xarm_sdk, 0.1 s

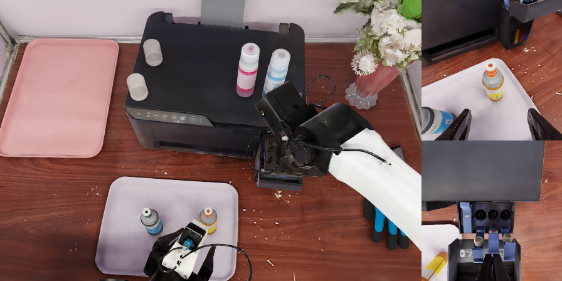R 291 -155 164, 30 -4 -95, -13 -99 0, 0. L 140 29 126, 75 -40 -53, -50 -86 -7, 63. Camera -4 1 830, 46 -1 -89, -1 -100 0
right.set_servo_cartesian([291.3, -154.9, 164.3, 179.9, -17.7, -7.3])
right.set_gripper_position(0)
left.set_servo_cartesian([139.7, 29.5, 126.1, -172.2, -58.0, -37.0])
left.set_gripper_position(556)

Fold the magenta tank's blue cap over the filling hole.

right.set_servo_cartesian([300.1, -155.9, 164.0, 180.8, -19.1, -9.8])
left.set_servo_cartesian([149.9, 24.4, 115.1, -177.8, -63.1, -25.9])
left.set_gripper_position(562)
